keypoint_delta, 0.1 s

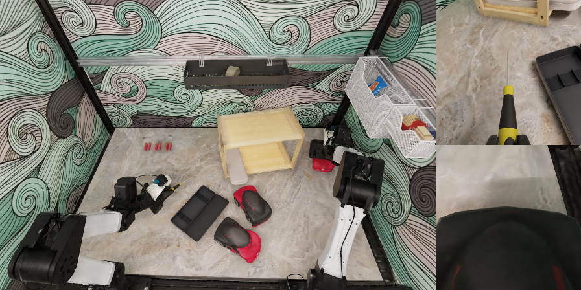R 444 823 671, 10 74 66, 99 1 -16, 90. L -214 777 454, 62 48 63, 63 19 -76, 15. Camera 859, -3 75 66, 100 4 0

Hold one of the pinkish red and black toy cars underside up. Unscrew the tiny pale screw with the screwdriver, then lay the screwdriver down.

R500493500521495502483494508 L500500500491497511509503489
